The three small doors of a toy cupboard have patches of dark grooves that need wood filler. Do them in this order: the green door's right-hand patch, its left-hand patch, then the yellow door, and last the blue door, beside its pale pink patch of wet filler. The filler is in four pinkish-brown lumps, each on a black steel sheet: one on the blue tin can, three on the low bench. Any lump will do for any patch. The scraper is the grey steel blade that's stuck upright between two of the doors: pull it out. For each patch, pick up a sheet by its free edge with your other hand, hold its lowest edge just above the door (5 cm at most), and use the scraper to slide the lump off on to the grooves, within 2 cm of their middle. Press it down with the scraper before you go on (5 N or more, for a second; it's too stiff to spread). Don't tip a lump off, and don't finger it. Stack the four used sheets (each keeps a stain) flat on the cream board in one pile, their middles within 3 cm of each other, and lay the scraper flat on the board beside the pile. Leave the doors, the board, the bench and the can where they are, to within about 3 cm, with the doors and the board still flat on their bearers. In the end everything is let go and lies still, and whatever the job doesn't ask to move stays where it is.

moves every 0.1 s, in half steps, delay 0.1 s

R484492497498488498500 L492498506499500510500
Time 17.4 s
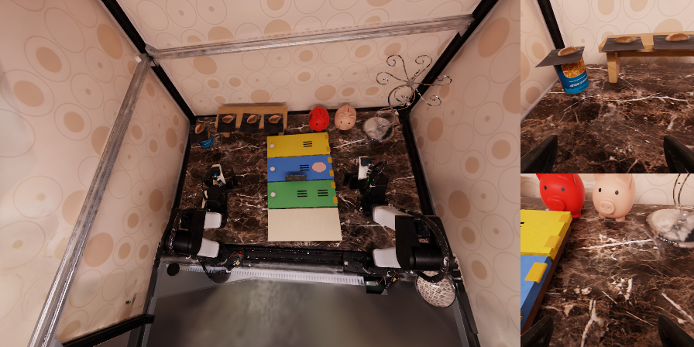C566 R575726345492546589600503507095 L423714348488518598599509511095

R468484494496478496500 L485496513499502522500
R435466490491456491493 L474492526497504544493
R409446490491436489493 L460486541496504560493
R387436487489420485490 L455478551497508574491
R376448474485412483494 L455480553495510582494
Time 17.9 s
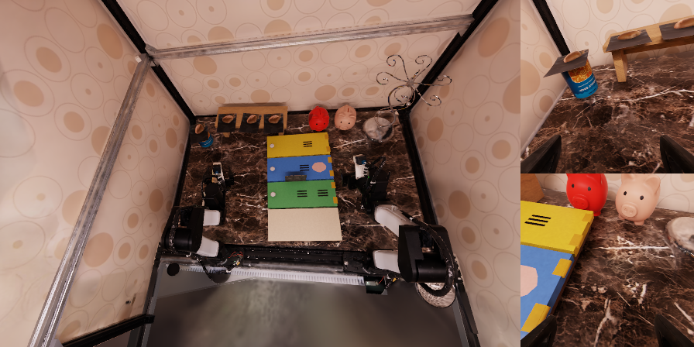C566 R565718345475549584596498529086 L417713352484517597594532510086

R371466460479408481491 L455484551493510589492
R371476452475408482494 L457482551494512591494
R373478450475408482492 L455474551496512592492
R377486448473408482494 L455466553500514592494
R380500443471408482491 L455466553500514592492
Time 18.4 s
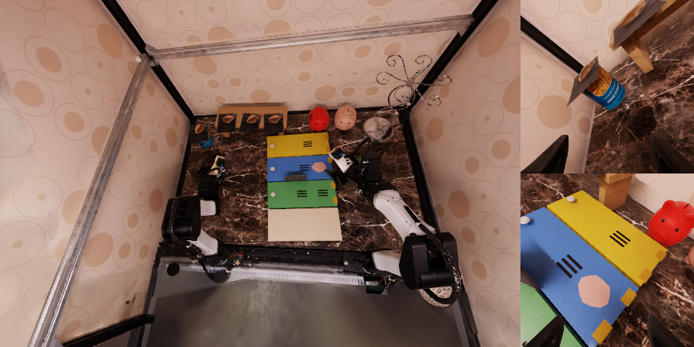C566 R541708343444560557566492575074 L407712361481515597565576501073

R384504437471408482494 L455466555500514592494
R388502435471410484492 L457466553500512590492
R394498434471410484494 L459468551500512590495
R416498437475424488494 L469472542499510576495
R436502438475438490500 L476476534500510562500
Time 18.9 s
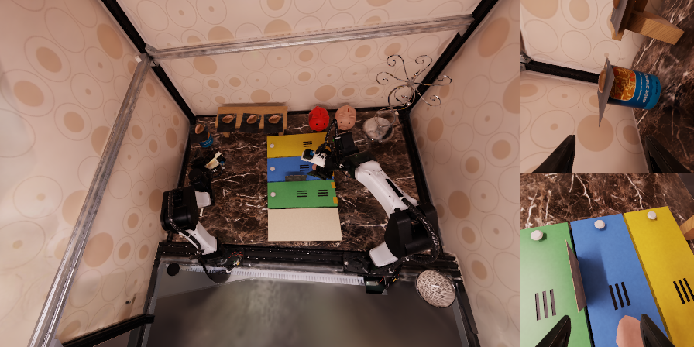C566 R521706340433572519523495597063 L399709369481510598523597495063

R468506440478460493500 L487478521502508540500
R487504453482476497500 L495484514503506524500
R496502462486488501500 L499486510505504514500
R496498474488492503500 L499486510506502508500
R493496480490494505500 L497486508506502504500
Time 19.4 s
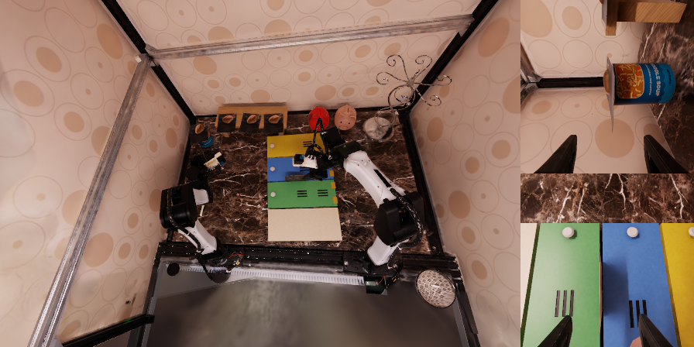C566 R516707335436576502503500600061 L397707372483508598502600492061

R493496480490494505500 L497486508506502504500
R493496486492496504500 L496486506506502502500
R494498492496496504500 L496490504
R496500496 L498496502
hold
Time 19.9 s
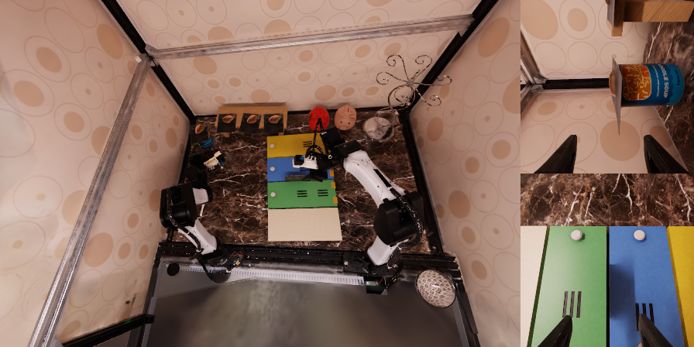C566 R515706333434575498501504600061 L397705373484505599501600495061

hold
hold
hold
R488512503 L497528510504496500500
R476526501 L493552520508494502500
R470540502 L490548537506496500500
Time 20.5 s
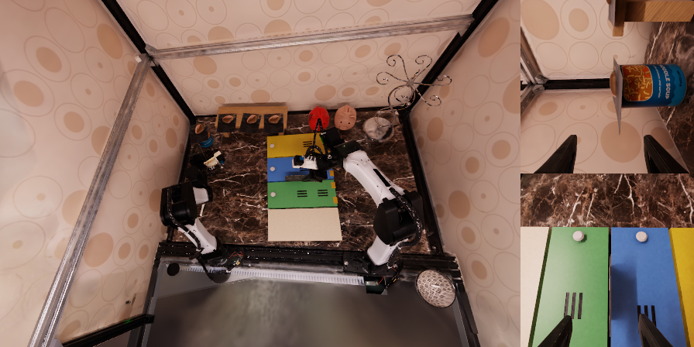C566 R513707332433574497499503600061 L397710374484504599501600496061

R472552502 L489518547506496500500
R482560503 L488474557510496501500
R486558505498506496500 L488468561510496501500
R488554507500506498500 L489498551
R491552509500506498500 L492524541490498497500
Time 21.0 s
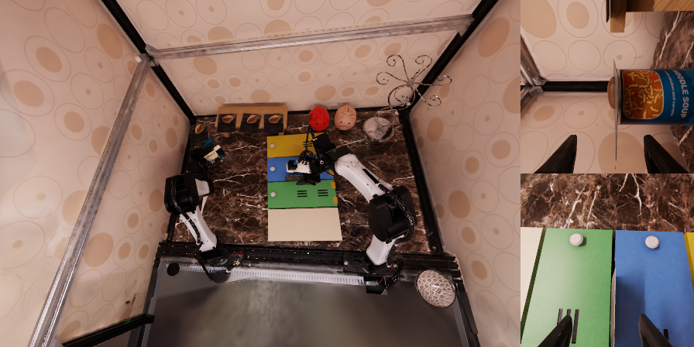C566 R508716332433574495497504600061 L394708386483496598499600504061

R496536506500506496500 L497528522488498495500
R500520506500506496500 L502522508488498497500
R504510504500506496460 L504520500490498497460
R506508504500506496460 L504516498492498497460
R506508504500506496465 L504512498494498496466
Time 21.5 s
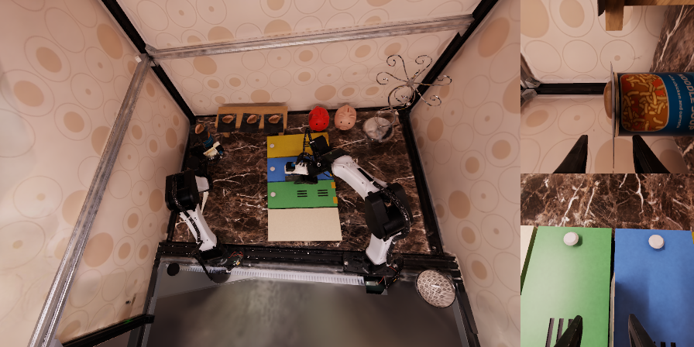C566 R507719332433574495497505600022 L393710388483499599499600501021

R506508504500506496485 L504510498494498498486
R506508504500506496494 L504510498494498498495
R506508502500504496500 L504508498
R506508500 L504506498
R506506500 L504502498
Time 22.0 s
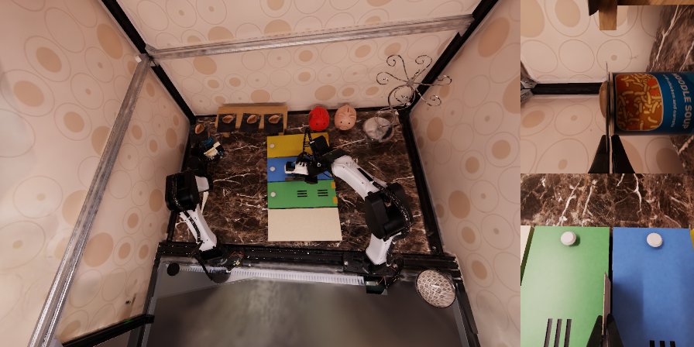C566 R507720333433574496499505600005 L393711389482501598500600499005

R504502500502502498496 L502500498498498498496
hold
R502500496 L502506498
R503500492 L502506498
R503500492 L500506498
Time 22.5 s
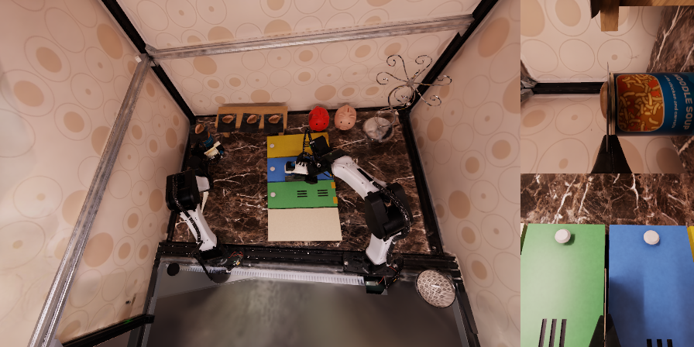C566 R507720334434575498500503600002 L393710389481500598500600500002

R502474494 L502484492
R502450496 L503464486
R502416496 L522444465498508500499
R498386498 L539424447500514502499
R515368491502504504499 L575422421502528504499
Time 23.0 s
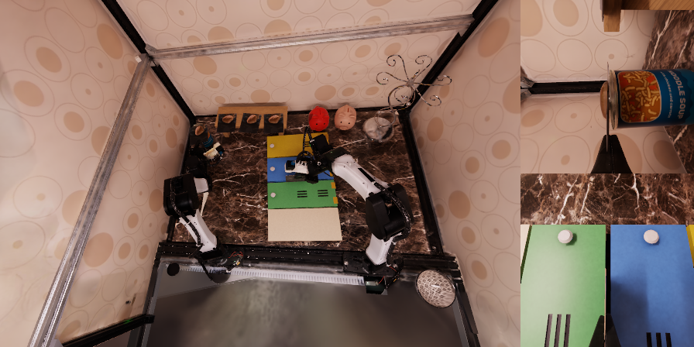C566 R508716333435576496500505600002 L394708384482507598501600493002

R533364484502508504499 L606422405504540506499
R586394467500522504499 L630438398502548508499
R630422460500532504499 L640452397501552510499
R664450456500542504499 L644464403499554510499
R665460454502544504499 L644476405499554510499
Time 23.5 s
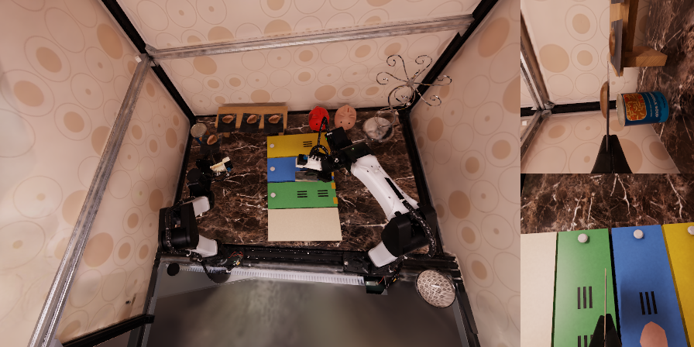C566 R522698327435576504512505599002 L415699363505512599499599488002

R632466460504538504499 L646488407497552508499
R604468463506532504499 L649498409495552508499
R578468465506530504499 L649506411495550508499
R568470464506530504499 L645510413495548508499
R548468461506536504499 L643516413495546508499
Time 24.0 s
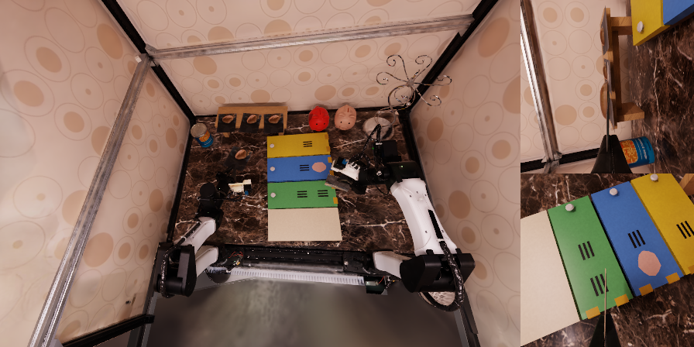C566 R548693318439576522541506591002 L447698342539518590491598484002

R532466462506544502499 L637516417495542508499
R498466464504548502499 L635514421494540506499
R476464473504552502499 L634512426496538506499
R447466481504552502499 L632510426496536504499
R435466490506558502499 L634508430496534500499
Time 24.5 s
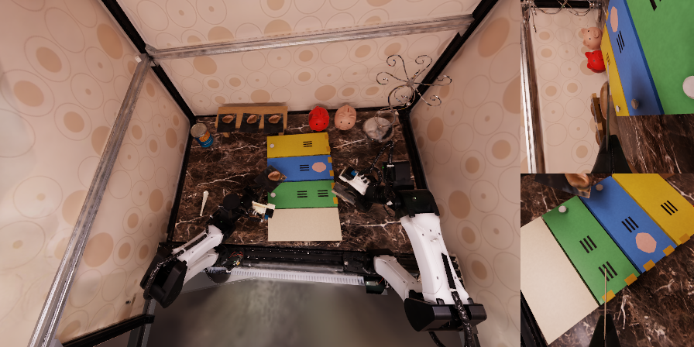C566 R548689305448577537563505578002 L481706319568531567476595481002

R432470500506560502499 L638498435496534498499
R435470512508564503499 L647484443500534492499
R439474526510564505499 L632476462503528488499
R440474532512560507499 L617480473503522484499
R446478541515552509499 L582486499507510482499
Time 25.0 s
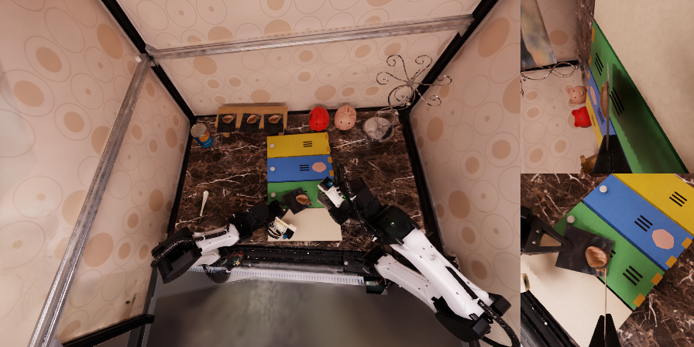C566 R531690297461581544578503563002 L505716302579543543463590480002

R449478547519542511499 L563488514509504479499
R453476549521532515499 L539486518509500481499
R451476547519522515499 L527482514507500486499
R453482545517516515499 L519478511505500490499
R452490541517512513499 L517478509505500492499
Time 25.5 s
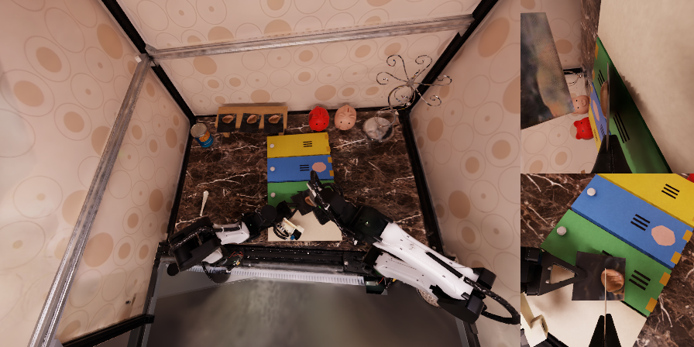C566 R524694300469581550586501551002 L511718303582538543467592481002

R462484534515508513499 L517478509505500492499
R472480530515506511499 L517480509505500492499
R480474527515506511499 L517478509505502490499
R484474525513506509499 L514480507503502492499
R485476523512504507499 L510480505503500492499
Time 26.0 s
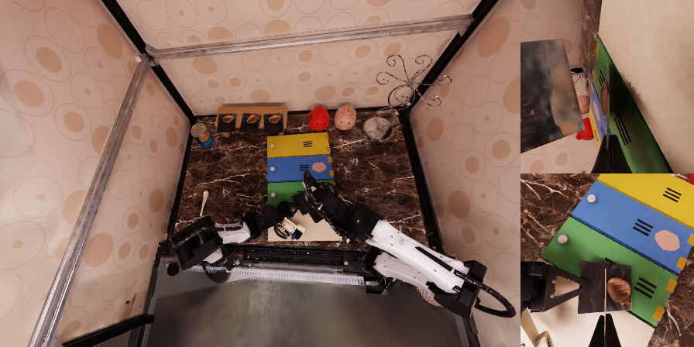C566 R521695302468579552587502549002 L512718304582537543467593482002

R485476523512504507499 L508480505504500494499
R485478519510502507499 L504486504
R489480515508502505499 L502494502
R493484508506502504499
R494488506
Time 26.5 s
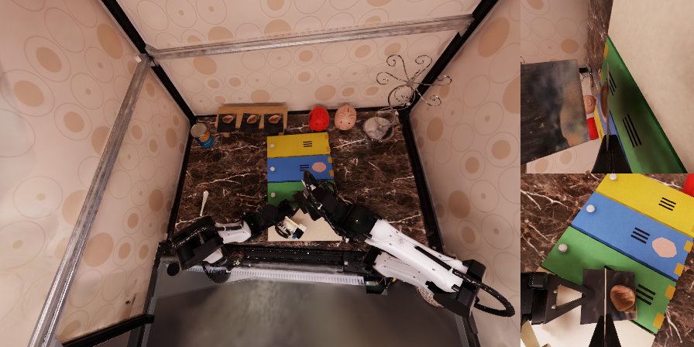C566 R520693304468576557588502548002 L513715305583534544470594484002

R496490502
R498492502
hold
hold
hold
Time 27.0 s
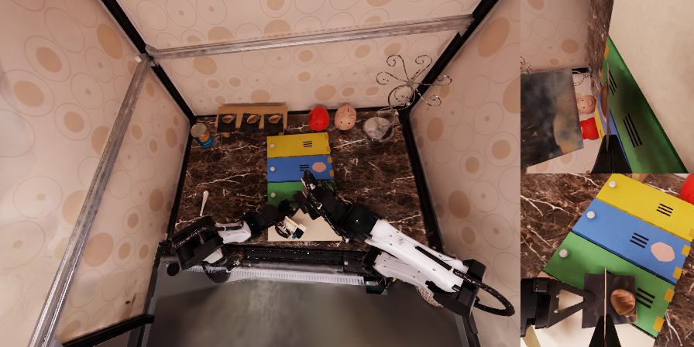C566 R519692305467575558588502547002 L513715305583534544470594484002

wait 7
R494532494 L500506500
R485560491 L500510502
R490578493498500498499 L500510502
R498580496496500496499 L500510500
R500546504 L500506498
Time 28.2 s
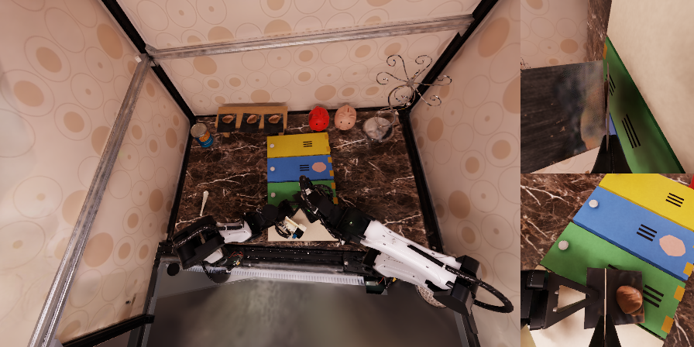C566 R518699303468576556588501548002 L513717305583535544469594483002

R500530502 L502494500
R510530503 L502490500504502494499
R520534505 L502488500504502494499
R533540508494498496499 L502490500504502494499
R545544509492496497499 L502490500504502494499
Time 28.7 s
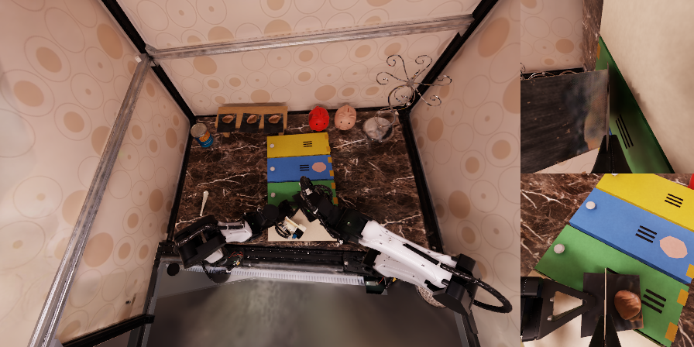C566 R518702305468574559589502546002 L513718304582537544468593482002

R549546507492494495499 L504490500
R546542505492492495499 L502490500
R544540505494490494499 L502490502
R543538507494490496499 L502490502
R543534507496490496499 L502494502
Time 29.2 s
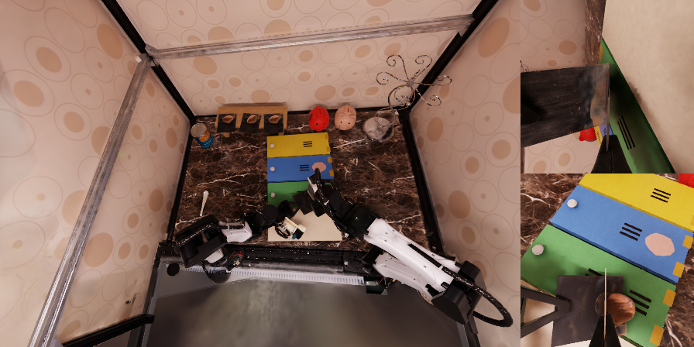C566 R527705311468574559589504545002 L513717304583535543469594484002

R543528509498490496499 L500494502
R538526506498490496499
R534524502496490496499
R524522497496490496499
R515522491496490496499 L498504500
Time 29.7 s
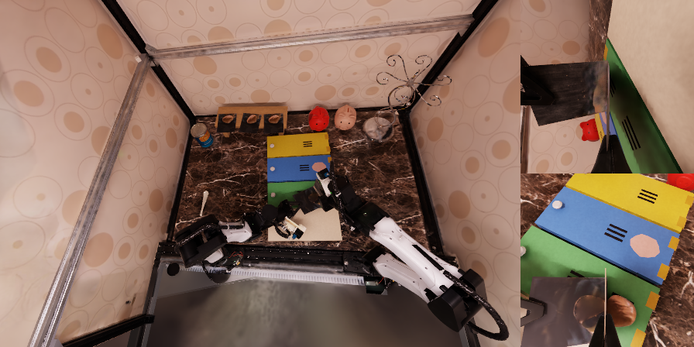C566 R533705315467573559589504545002 L513716304584532543471595485002

R509520487496492494499 L490506495
R507518486496494496499 L481506489
R507514486496494496499 L471506484
R503510486496494496499 L465508482
R501492486498494496499 L465522482495498510499
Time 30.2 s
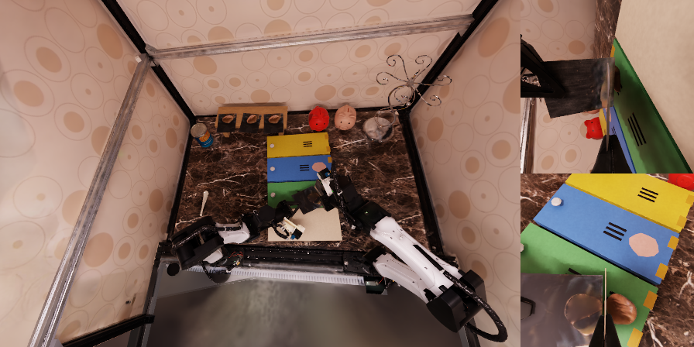C566 R534706314467574558589503546002 L511712303585528544476596487002

R499474488 L469532484493498512499
R500460492 L473536488493498514499
R498456496502494500499 L475540488491498517499
R512478501500490500499 L479540489491498517499
R522498505500486500499 L481542491491498517499
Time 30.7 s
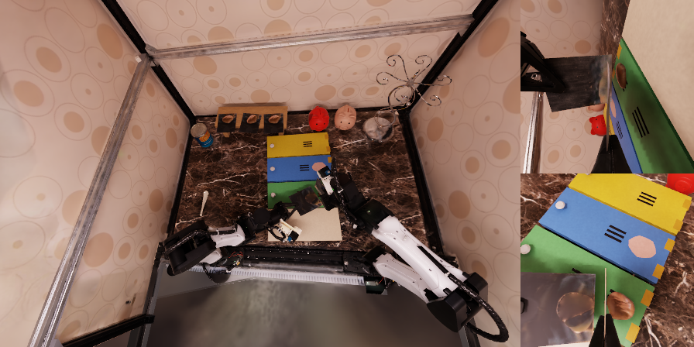C566 R533701314467575558588503547002 L509710302586525544478597488002

R529516508498484500499 L484548493491498519499
R527526510500482500499 L484552493489500521499
R512524501500482500499 L484552493489500521499
R500520496500484502499 L484550493491500519499
R492510495500486502499 L486544493491500517499
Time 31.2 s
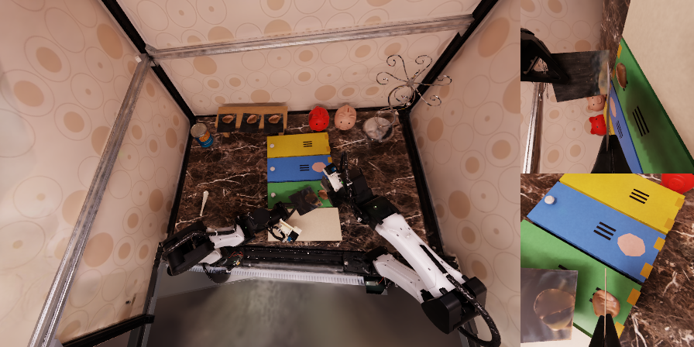C566 R539703317466576556586502550002 L508711302585527544476596486002

R492508497500490504499 L488536495493500514499
R496510496500492502499 L492524497497500510499
R498510496500494502499 L496514498498500506499
R498508496 L498506500
R498504498
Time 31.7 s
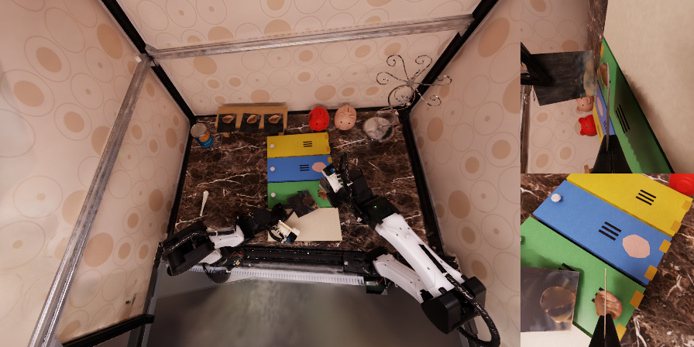C566 R539703316464576554585502553002 L507715301584534543471594483002

hold
hold
hold
hold
hold
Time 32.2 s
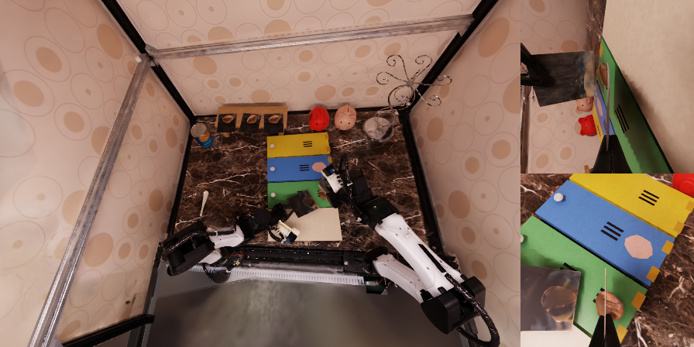C566 R538704316463575554584503554002 L507716301583534543470594484002

R510500493 L498490498
R517500489 L498482498
R515516491 L497470488500504500499
R507530492 L501460480500508498499
R503540490496498498499 L513464459500520500499
R501532490494498498499 L526474442500532500499
R503540488488498495499 L538484428498540502499
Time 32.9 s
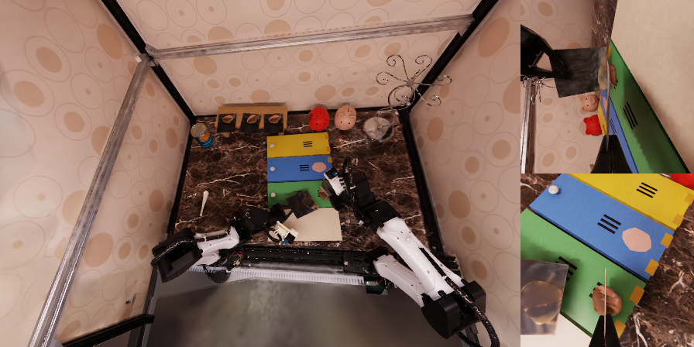C566 R541707315463575555584503553002 L506711298585533541470594485002

R507550482484498493499 L547480421498546500499
R507550482484498493499 L558478426500548498499
R505546482484500493499 L564478434502550496499
R505544482484500493499 L571496451502546496499
R505542484486500493499 L572512465500542496499
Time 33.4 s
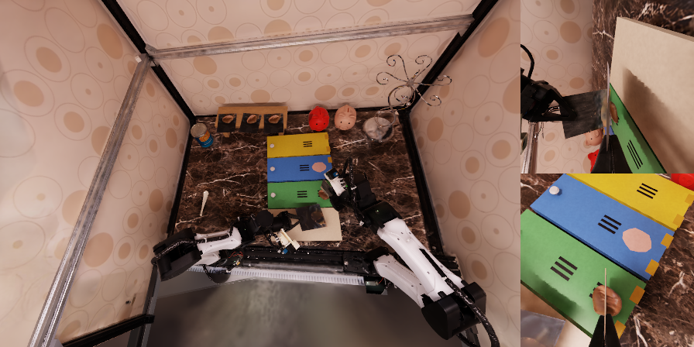C566 R541707315462574555584503554002 L515712286592536515464593493002

R507544484484500493499 L565514476502534494499
R505542482484500493499 L555504483503528490499
R505542482484500493499 L541494487505520486499
R505542482484500493499 L527500488503514490499
R505542484486500493499 L517504489502510492499
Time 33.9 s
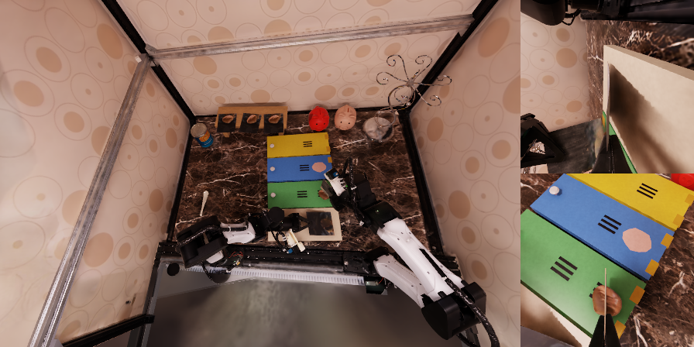C566 R541707315462574555584503554002 L522718284593536502464593497002

R505542482484500493499 L513510491500508494499
R505544482484500493499 L511508491500506496499
R505544482484500493499 L507506492
R505542482484500493499 L503504492
R505542482484500493499 L503504492
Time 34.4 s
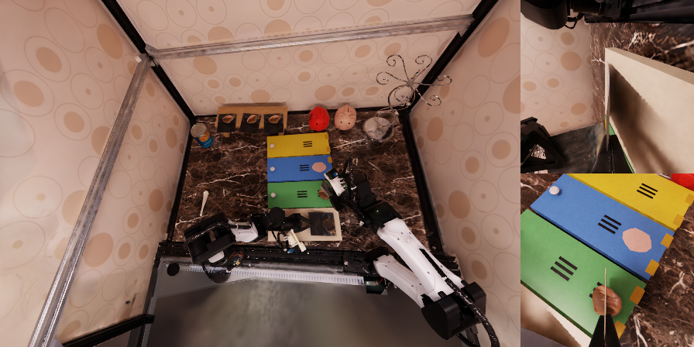C566 R541707315462574555584503554002 L524719283594533501467594499002

R505542484486500493499 L503508492498504506514
R505542482484500493499 L502510492497504512511
R502514492492500497499 L502512494498502528522
R496486502500500500499 L502508496498502540513
R496450502 L490500497501502544511
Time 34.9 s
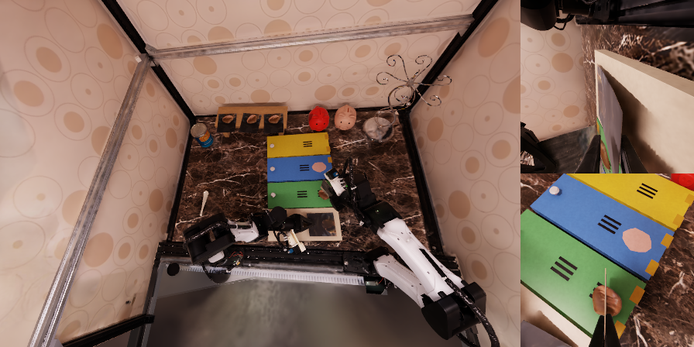C566 R541707315462574555584503554002 L525721283591542499458591498026

R496418502 L472506498499500548500
R496400502 L442522496498498540500
R500408498 L423526493498498530500
R489448481490510497499 L422488499498488506500
R474476468488522495499 L424452509499478486500
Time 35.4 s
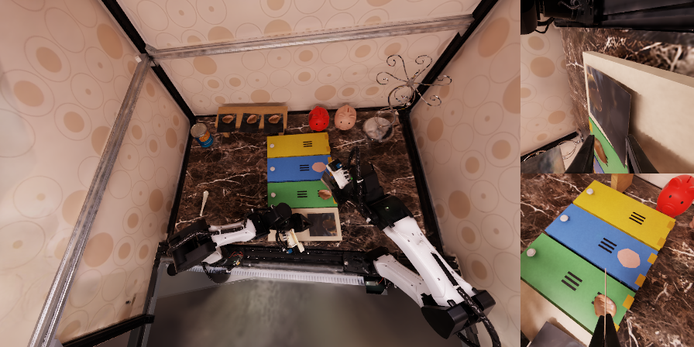C566 R540689317461571558584502553002 L518719283583556500444583499029

R468488466488528495499 L436442566506458476506
R476488475492534497499 L445450622512438475506
R500486496496532496499 L452468669517422477507
R512490503498526498499 L453474681519416479505
R514492505498518498499 L454472687523414477507
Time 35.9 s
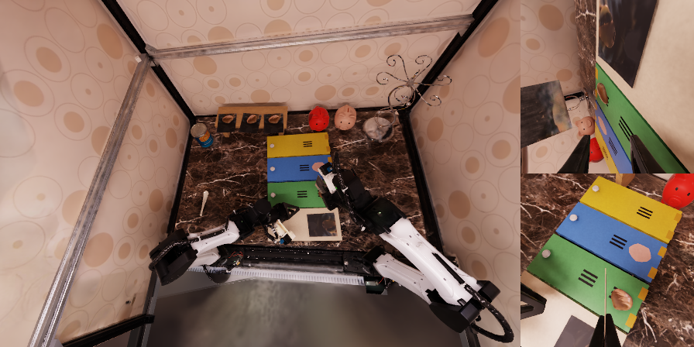C566 R533688311467575558589504546002 L506712303584543533458590489039

R510492503500514498499 L452464689524412474505
R508492503500510498499 L450452693528410470507
R506490504500508498499 L452436699532408468505
R502492504 L450424701536408466508
R500496502 L444424698536408466505
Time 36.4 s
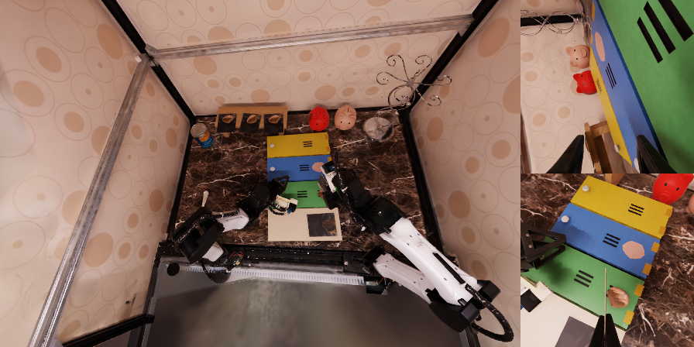C566 R534687312470575559591503541002 L498713339558530576473595483051

L438430690534408466507
L433438684532408468505
L439448648528420472505
L443456614523434477500
L454470561513456483500
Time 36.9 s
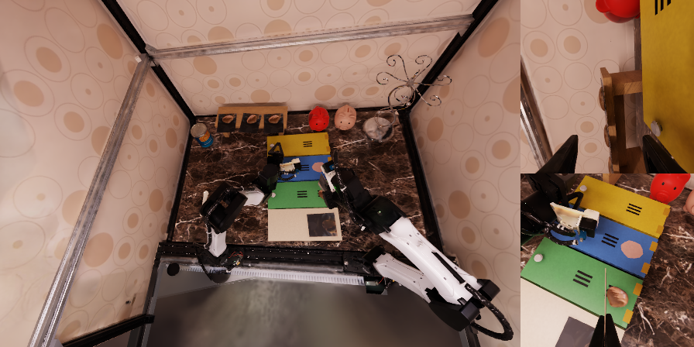C566 R534687312471575559591503540002 L490706372517509598493599492060

L468478530509472487500
L479484511505484492500
L486488507503488492500
L490488507504492494500
L492488506504492494500
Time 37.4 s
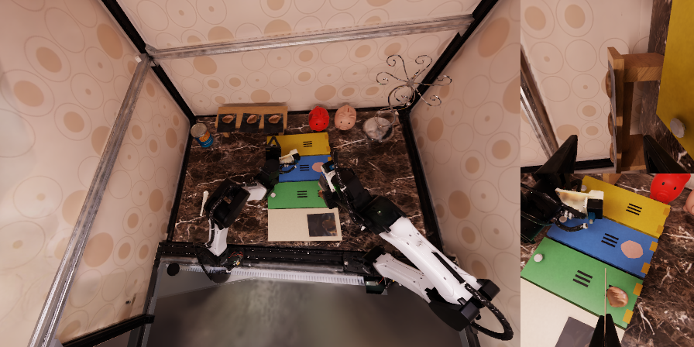C566 R534687312471575559591503540002 L486704375508506600496600494060

L494490506504494494500
L496492504502496496500
hold
hold
hold
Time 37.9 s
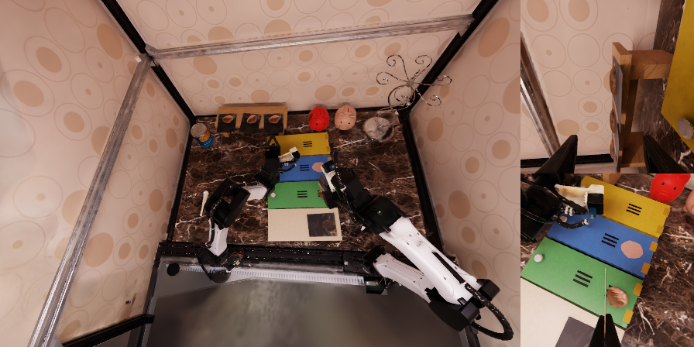C566 R534687312471575559591503540002 L486703375505505600499600495060

hold
L505528516504500500500
L510554529508498500500
L507552546506498502500
L501530552
L498488558506500502500
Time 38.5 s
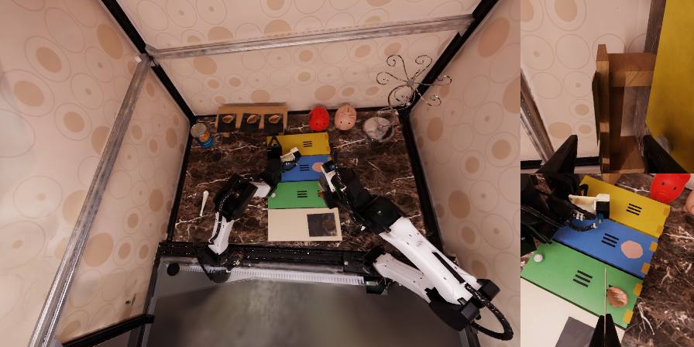C566 R534687312471575559591503540002 L487712380503504600499600496060

L502472564508502500500
L507492554500504504500
L511518543493506508500
L511526521491508511500
L510522507491508511500
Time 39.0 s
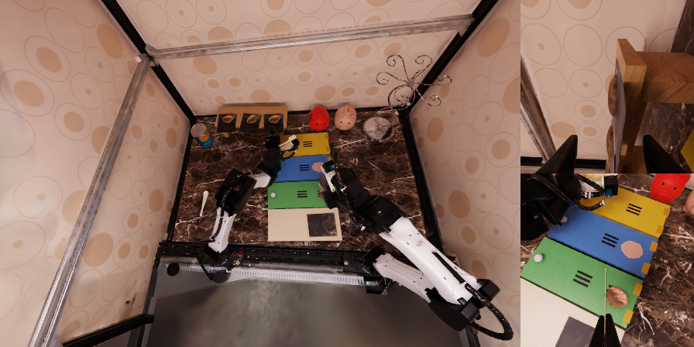C566 R534687312471575559591503540002 L486707393500498600503600502060

L510520499493506510460
L508516498493506508460
L508514498495504508466
L508514498495506508486
L508512498495504508495
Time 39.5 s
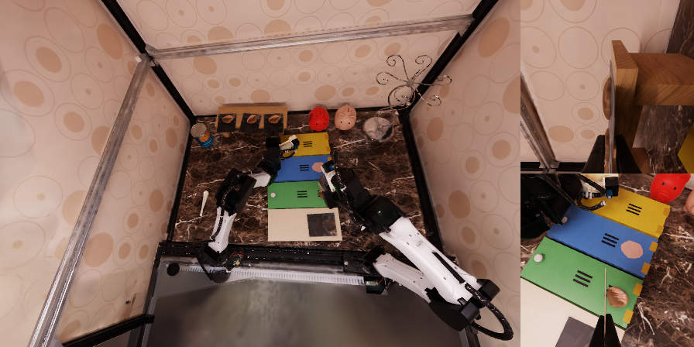C566 R534687312471575559591503540002 L486708393501499600502600501008

L508510498496504506500
L506508498496504506500
L506506498
L504506498498502502496
L502504498
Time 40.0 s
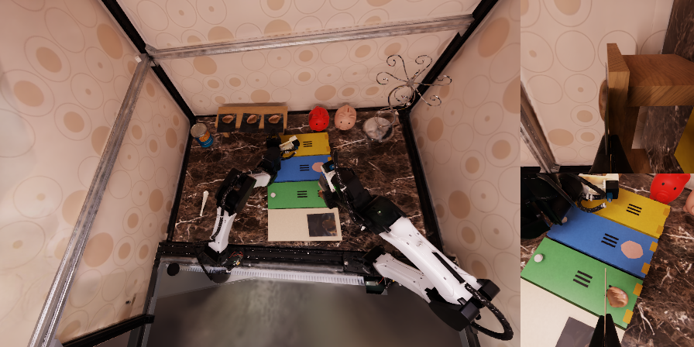C566 R534687312471575559591503540002 L486708393503500600500600500002

L502508498
L502508498
L500508498
L500486492
L499466486
L499448456494510504499
L497432426494520504499
L501440380492540504499
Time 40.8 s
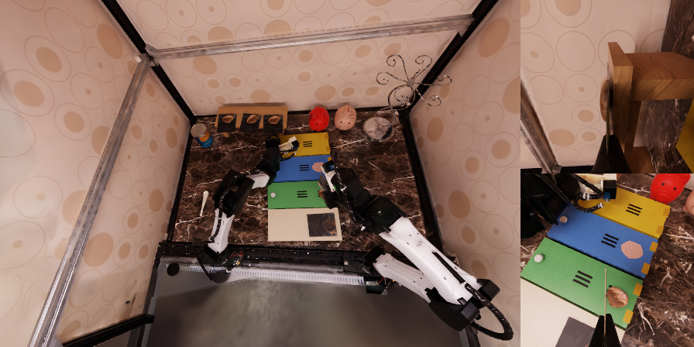C566 R534687312471575559591503540002 L485706388506506600496600494002

L511448351492556504499
L516456333492568502499
L524464330492572502499
L528470330492576500499
L529474328494576498499
